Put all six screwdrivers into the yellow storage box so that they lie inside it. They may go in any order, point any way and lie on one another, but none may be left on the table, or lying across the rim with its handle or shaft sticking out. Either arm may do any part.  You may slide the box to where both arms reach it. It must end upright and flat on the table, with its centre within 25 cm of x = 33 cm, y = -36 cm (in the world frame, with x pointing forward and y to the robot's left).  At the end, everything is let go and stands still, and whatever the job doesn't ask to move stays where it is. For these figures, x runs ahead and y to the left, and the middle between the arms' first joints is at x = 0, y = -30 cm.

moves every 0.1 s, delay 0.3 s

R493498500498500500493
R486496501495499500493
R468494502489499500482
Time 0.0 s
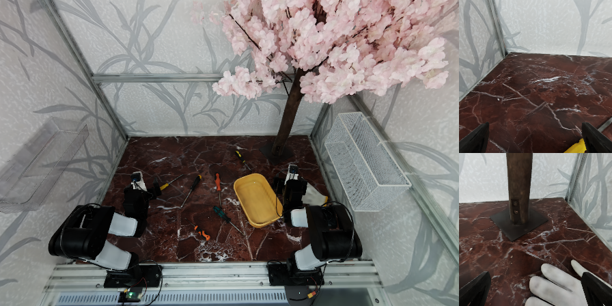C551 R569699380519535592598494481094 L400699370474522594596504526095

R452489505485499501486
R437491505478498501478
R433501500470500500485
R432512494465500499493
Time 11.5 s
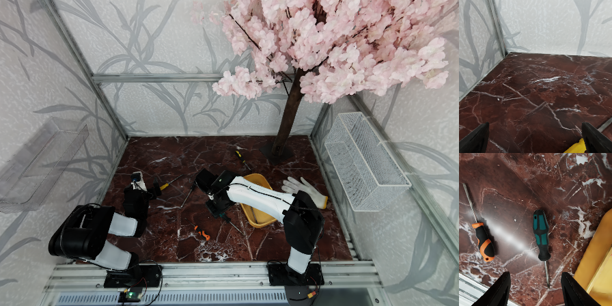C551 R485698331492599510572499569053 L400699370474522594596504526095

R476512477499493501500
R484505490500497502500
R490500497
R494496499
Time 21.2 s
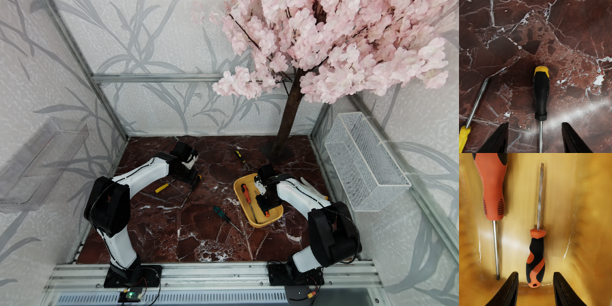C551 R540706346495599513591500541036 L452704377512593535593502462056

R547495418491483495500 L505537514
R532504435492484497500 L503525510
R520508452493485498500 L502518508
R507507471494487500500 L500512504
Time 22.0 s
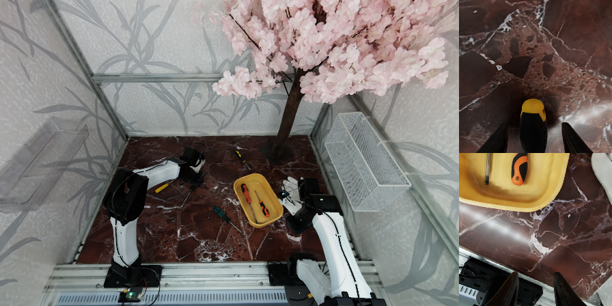C551 R561694319498599511583496555036 L457719383513593535592502461056

R498501493 L497509497498499501500
R498501494 L497507497
R498501495 L498504498
R499500497 L498503498
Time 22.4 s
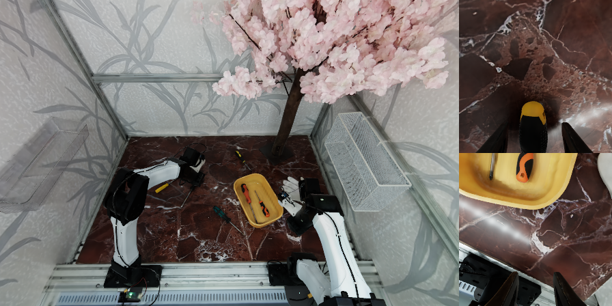C551 R561694318497599510582497557036 L457720384513593535592502461055

L498503498
L498503498
L498502498
hold
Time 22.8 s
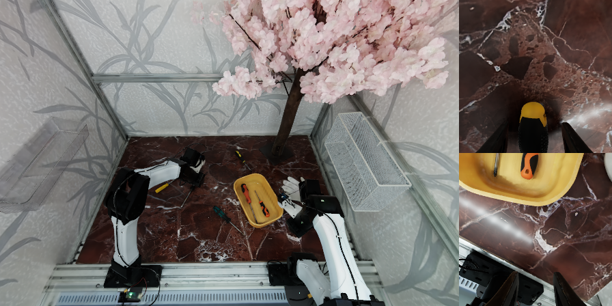C551 R561695317495600509582499558036 L457720383513593535592502462055

hold
hold
hold
L500500500499500501460
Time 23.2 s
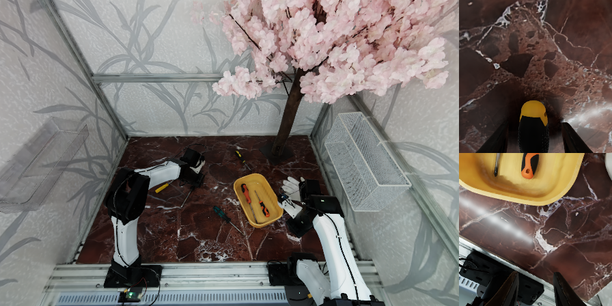C551 R561695317495600509582499558036 L457721383512593534592502462055

L500500500499500501460
L500500500499500500464
L501499500499500500476
L501499500499500500476
L501499500499500500476
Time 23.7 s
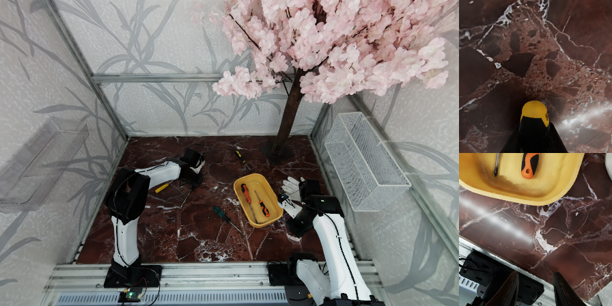C551 R561695317495600509582499558036 L456721383512593534592503462025

L501480500
L502461500
L512441499501496497490
L522427498503493494490
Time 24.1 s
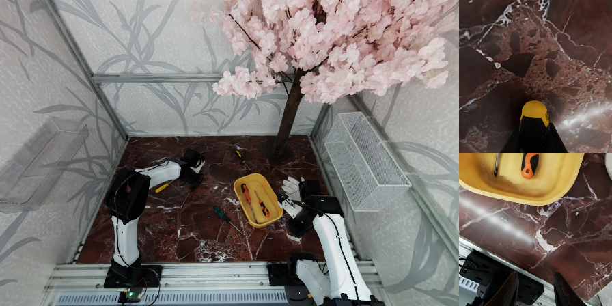C551 R561695317495600509582499558036 L456721383511594533592503462025

L543435493505486490490
L559447489505480486490
L571464486504474483490
L575473487502470481490
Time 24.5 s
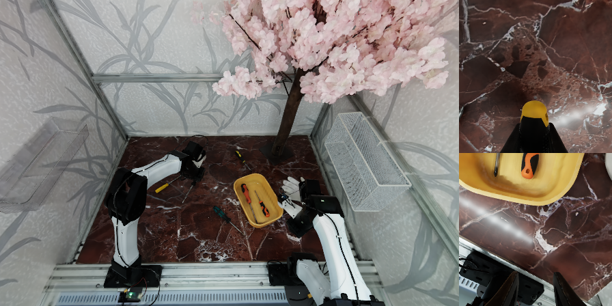C551 R561695317495600509582499558036 L463707384512593533594500466025

L577480493502467479490
L577486495501465478490
L575490496500464478490
L577487497501464476490
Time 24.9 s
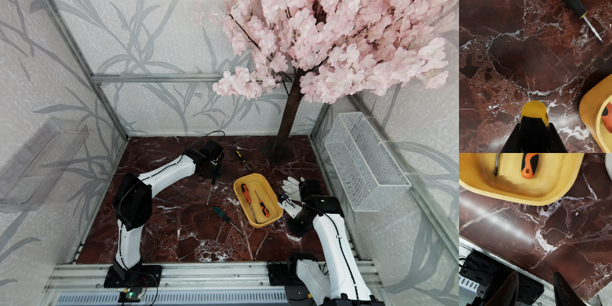C551 R561695317495600509582499558036 L489698378520590539598484486025

L570487498501466477490
L562488498500469478490
L542492501500475484490
L526495503500480488490
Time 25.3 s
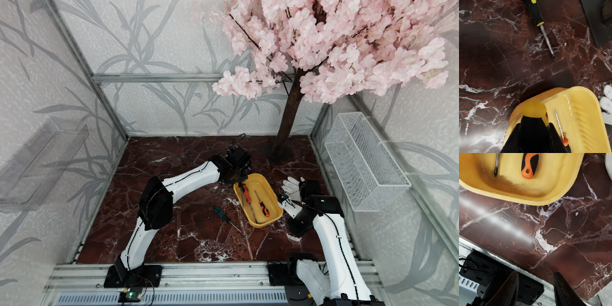C551 R561695317495600509582499558036 L517698374526586545593465514025

L508496505501486493490
L499494508502491496490
L498492508503494498490
L498492507503496498490
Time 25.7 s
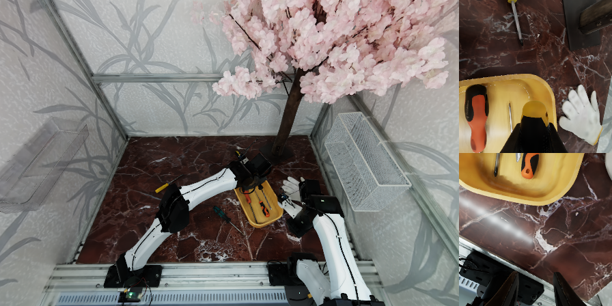C551 R561695317495600509582499558036 L530698372528583548583454531025

L499492507503497498490
L499492506503498499490
L500492506503498499490
L500492505502499499490
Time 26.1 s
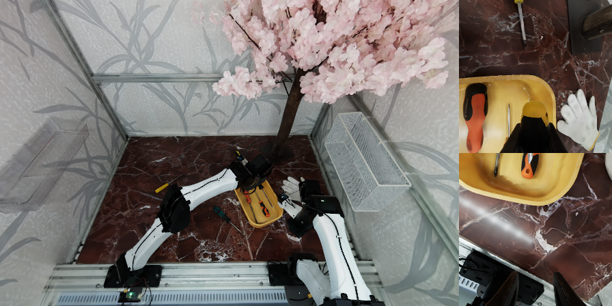C551 R561695317495600509582499558036 L530698372527583549582453534025

L501493504
L500497502
hold
L499501501
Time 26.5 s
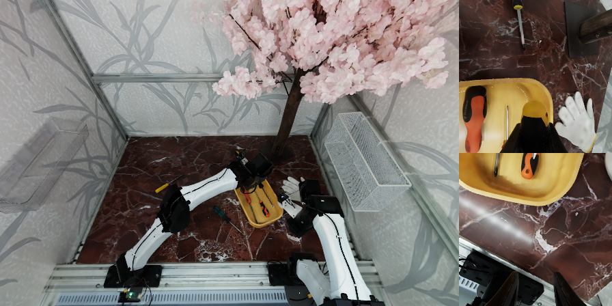C551 R561695317495599509582499558036 L530696374527582551581452534025

L499501501
hold
L499502500
L500503499
